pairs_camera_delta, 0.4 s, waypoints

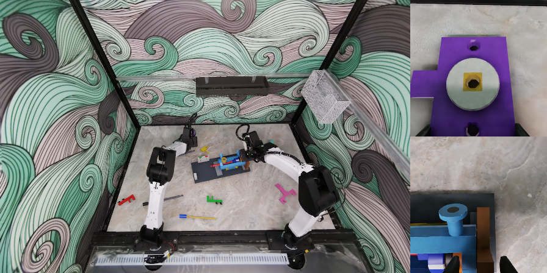R 228 106 939, -8 18 98, 98 -17 11, 37. L -109 30 1135, -2 -9 100, 100 -5 1, 72. Camera 905, -2 -64 -77

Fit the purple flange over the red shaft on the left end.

R: rotation rx=+0.1 ry=+0.0 rz=-0.1 grip=+1 | L: position x=+5 y=-20 z=-40 rotation rx=-0.4 ry=-0.6 rz=+1.6 grip=-41
